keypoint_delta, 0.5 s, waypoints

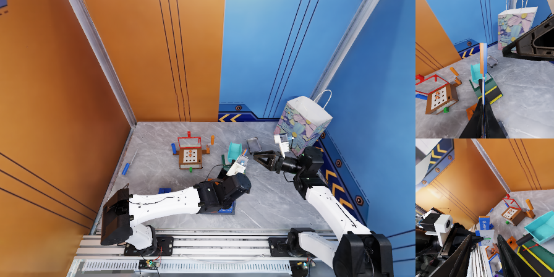R 197 581 394, -95 1 32, 26 63 73, 42. L 113 623 360, 36 41 84, 87 18 -46, 3. Camera 879, 0 76 64, 100 0 0

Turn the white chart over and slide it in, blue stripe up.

R452500514500498495502504502 L500501500496499502504501498
